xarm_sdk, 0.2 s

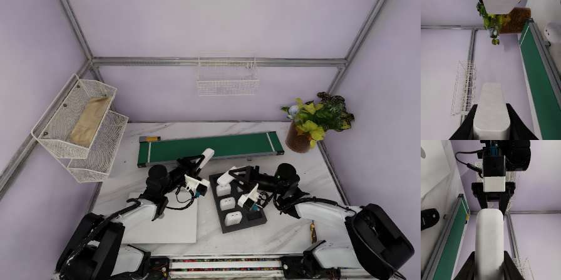R 260 -23 226, 26 96 -2, 3 2 100, 28. L 323 88 232, 62 -78 -1, 0 0 -100, 27. Camera -119 70 887, 64 -2 -77, -2 -100 1
right.set_servo_cartesian([259.8, -23.3, 225.6, 91.3, -1.5, 164.7])
right.set_gripper_position(253)
left.set_servo_cartesian([322.5, 87.7, 231.8, -90.3, -0.1, -141.6])
left.set_gripper_position(249)

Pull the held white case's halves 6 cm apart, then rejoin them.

right.set_servo_cartesian([259.9, -23.3, 228.1, 90.9, -1.0, 164.7])
right.set_gripper_position(109)
left.set_servo_cartesian([324.3, 87.8, 230.7, -90.6, -0.5, -141.3])
left.set_gripper_position(112)
